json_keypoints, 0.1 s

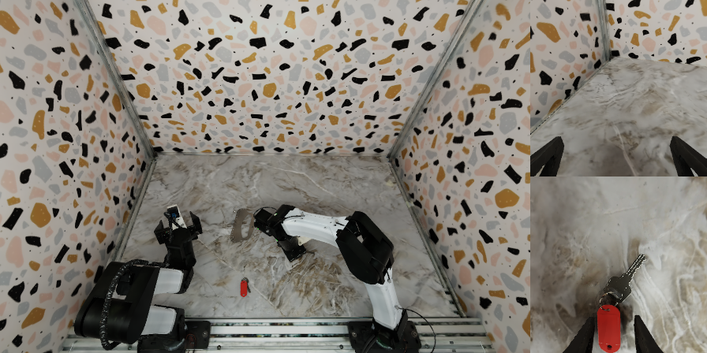R 253 -67 21, 10 -33 -94, -91 -42 5, 37. L 328 347 112, 90 39 -21, 39 -92 -6, 95. Camera -121 57 875, 64 -1 -76, 0 -100 2
{"right": {"points": [241.3, -28.1, 133.5, 278.8, -55.3, 19.3, 227.3, -79.2, 22.2]}, "left": {"points": [220.7, 300.2, 137.5, 350.4, 294.1, 108.8, 306.0, 399.8, 115.3]}}

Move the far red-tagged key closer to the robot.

{"right": {"points": [240.9, -27.3, 142.6, 280.1, -50.8, 28.2, 229.5, -74.3, 29.3]}, "left": {"points": [220.7, 300.2, 137.5, 350.5, 294.1, 109.0, 306.0, 399.8, 115.4]}}
